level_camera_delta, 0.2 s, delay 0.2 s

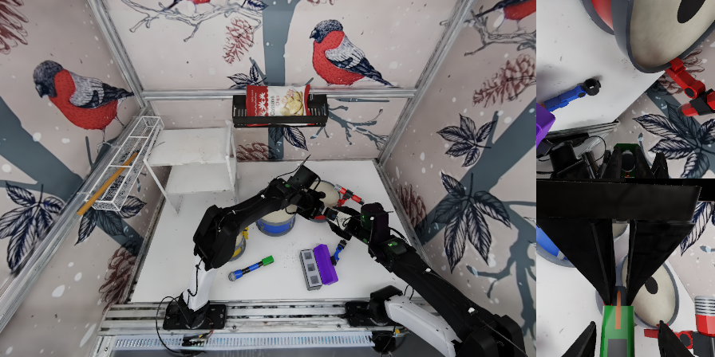R 235 696 417, -43 51 75, 48 -57 67, 51. L 200 698 435, 71 70 5, 49 -54 68, 11. Camera 879, 0 76 65, 100 0 0

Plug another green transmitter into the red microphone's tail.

R498511501499500501497 L499502501500500500489
